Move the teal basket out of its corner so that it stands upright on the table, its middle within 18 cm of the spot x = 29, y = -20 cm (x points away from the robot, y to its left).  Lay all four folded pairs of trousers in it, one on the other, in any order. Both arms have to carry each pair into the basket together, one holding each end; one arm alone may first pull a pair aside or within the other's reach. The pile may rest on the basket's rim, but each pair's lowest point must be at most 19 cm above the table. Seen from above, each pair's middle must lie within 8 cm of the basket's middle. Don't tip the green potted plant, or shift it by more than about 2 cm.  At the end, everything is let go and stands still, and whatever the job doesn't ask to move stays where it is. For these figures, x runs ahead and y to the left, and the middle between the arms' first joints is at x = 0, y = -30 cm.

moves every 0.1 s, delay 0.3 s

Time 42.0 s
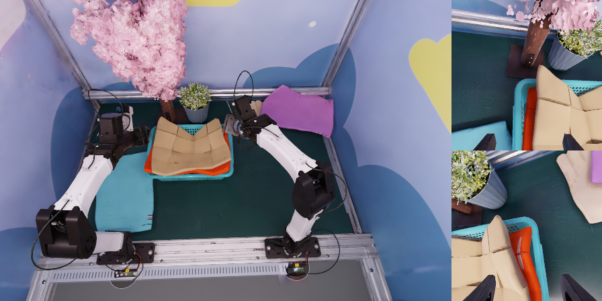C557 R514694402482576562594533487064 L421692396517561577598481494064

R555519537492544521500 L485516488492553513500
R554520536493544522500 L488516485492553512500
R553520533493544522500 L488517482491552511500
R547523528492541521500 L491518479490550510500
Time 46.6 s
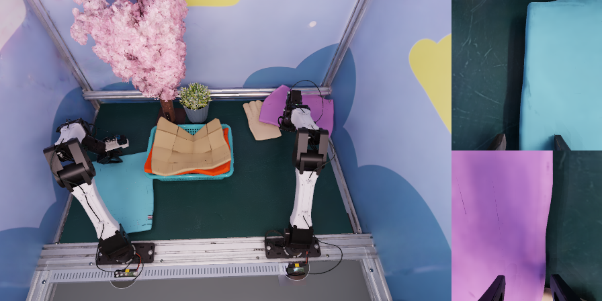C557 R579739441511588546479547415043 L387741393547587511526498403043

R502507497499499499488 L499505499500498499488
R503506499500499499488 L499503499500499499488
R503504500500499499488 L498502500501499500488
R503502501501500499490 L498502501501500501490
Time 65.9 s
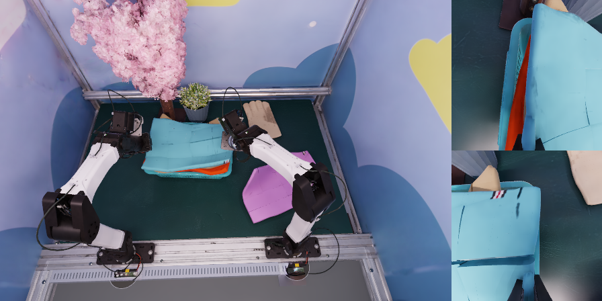C557 R509705391487582556599516499010 L428705388517583553597477504009

R491488510505506508491 L502485512508497497491
R492489509505505508491 L502486510507497497491
R492490508504505508491 L502488508506497497491
R493491506503504507491 L502490506505497497491
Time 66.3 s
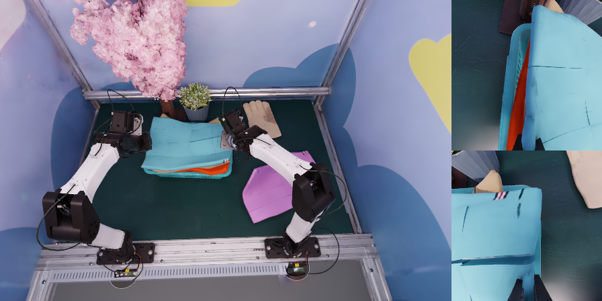C557 R509705392486581557599517500010 L428705389517582555597477503009

R493493505502503506491 L502494504503498497491
R494495503501502505491 L502498502
R495495502501502504491 L502500501
R495496501501501504491 L502502500
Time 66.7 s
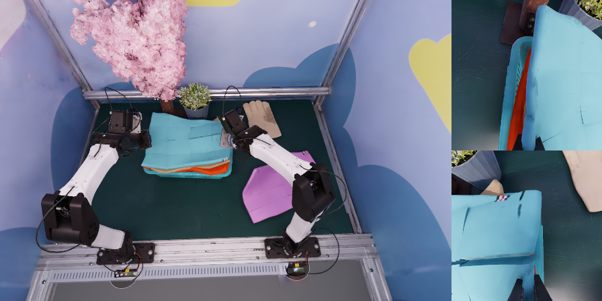C557 R508703393486579560598520497010 L427701391517578560597476504009

R495496501501501503491 L502502499
R495497500 L502502499
R495497500 L502503499
R495497500 L502503498
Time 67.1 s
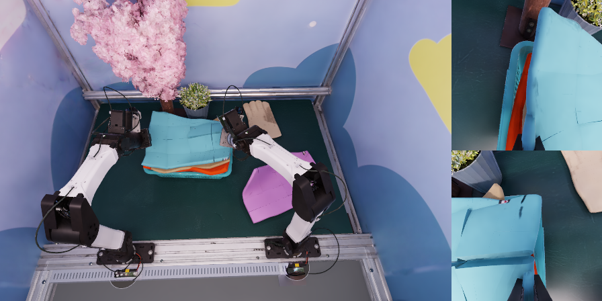C557 R508703394486578561598521496010 L428701392517577561597475504009

R495497500 L502503498
R495497500 L502503498
R495498499 L502503498
R495498499500500502540 L502503498498501500540
R495498499500500502540 L502503498498501500540
R497499498499499500540 L501505496497502502540
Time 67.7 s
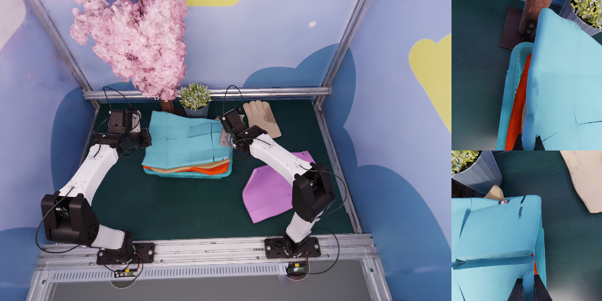C557 R508703394486578561598522495010 L428700392517577562597475505009

R505503497498498496517 L498507495497503504517
R508503498498499494511 L496507495497503504510
R508503498498499494500 L496506495497503504500
R508503498499499495500 L497506496498502504500
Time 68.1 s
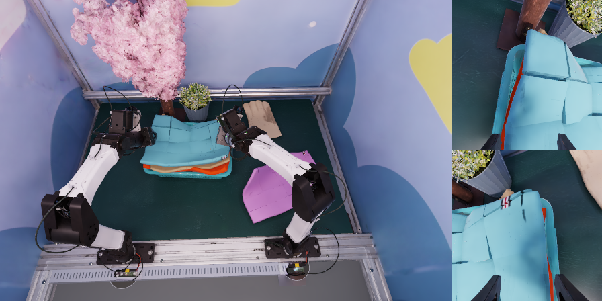C557 R504701394480576562596529495058 L429700393519575563595471506058

R507504499499499495500 L498504498498502503500
R506504499499500496500 L498503499
R505503500 L498502500
R503502501
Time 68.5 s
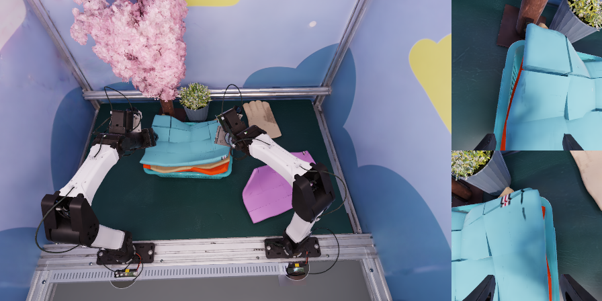C557 R505701394481577561596527496065 L429701392519577561596473504064

R503490501 L500489501
R502478501 L501477501
R509471500501499499500 L508467497501498499500
R517472498 L515466492
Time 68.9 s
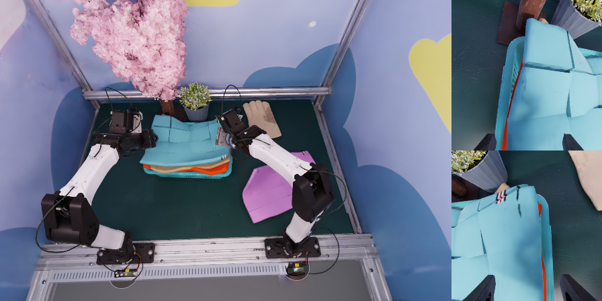C557 R506702393483578560597524496065 L429701391519578560597474504064

R531485492498497495500 L528478481499496499500
R538489488497495494500 L536486474498493498500
R547494484498491494500 L547490467499490498500
R553502481497489493500 L552490464500486497500
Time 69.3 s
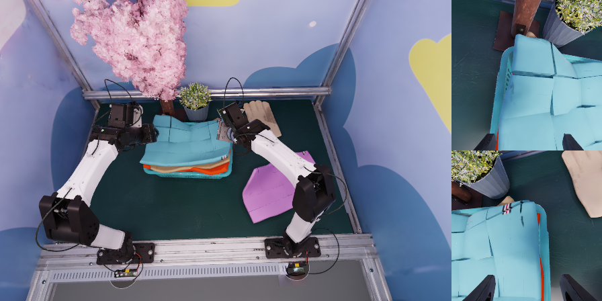C557 R507695394483577562597524497065 L431693392519577561597474502064

R558511478496487491500 L555492463501484496500
R556512479496485491500 L553493464501481496500
R554512479496484491500 L551492467502480496500
R553512479496483491500 L552493469502479496500
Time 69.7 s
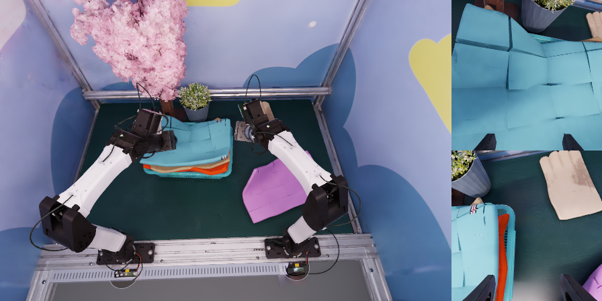C557 R526692392489579560599515500065 L453692381520579558597474502064

R551512479496482491500 L552497470501478497500
R550512479496482492500 L551499469500478497500
R550513479496481492500 L550498469501479497500
R549513479497481492500 L549499469501479498500
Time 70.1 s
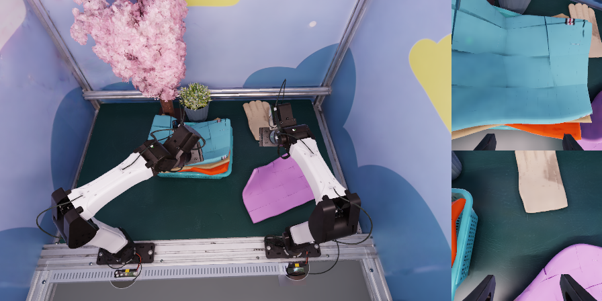C557 R546694389492581558600505506065 L474690369519578559596472507064

R547515480497480492500 L548502469501480499500
R544517481497480492500 L547506469501480499500
R539521483498480493500 L537516473501482500500
R536525485498481495500 L528523476501483501500
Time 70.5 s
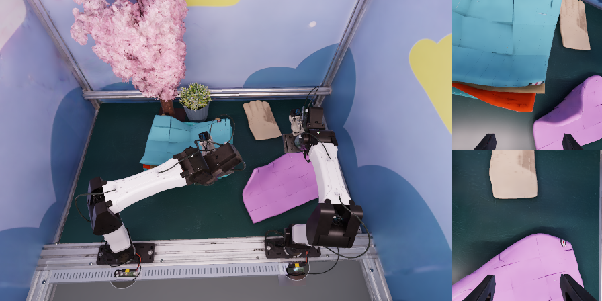C557 R570697384497584554598493516065 L501690356515579560593468519064

R532535487498484498500 L517536483502486503500
R532541492499487500500 L513545488503489503500
R526548495501489501500 L506557494503492503500
R522548498503490502500 L505565498503494501500
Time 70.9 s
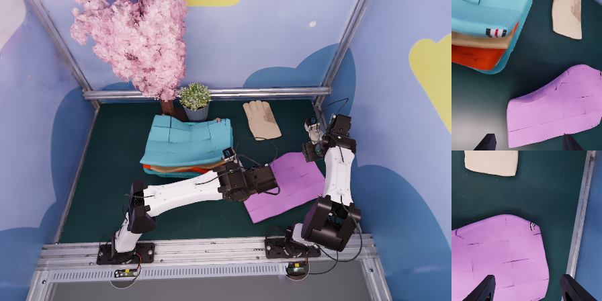C557 R586700379500586551595484526065 L519694347512579560589465528064

R514545501504492502500 L505562501503495500500
R510540504505493502500 L508555502504496498500
R503533506506494502500 L508541502504497497500
R499528507506495502500 L505532502504497497500
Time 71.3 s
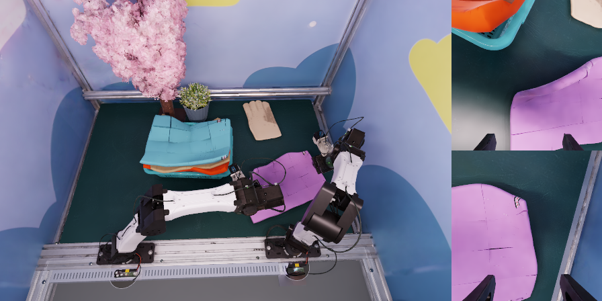C557 R600717374499589546593484533065 L522714342504580560589470534064

R496517507505496503500 L502518503504497498500
R495509506505497503500 L499510504504497499500
R494504504504498504500 L497506504504498500500
R492504502503499505500 L494505503504498502500
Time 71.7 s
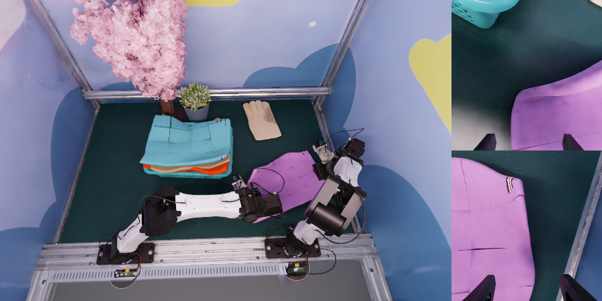C557 R603726374498588547591482537065 L524726342505580560588469535064

R491505500502499506500 L493505503503498503500
R490506499502499506500 L493503503503497503500
R492505499501499505500 L493503502503498503500
R494503500501500504500 L494504501502498503500
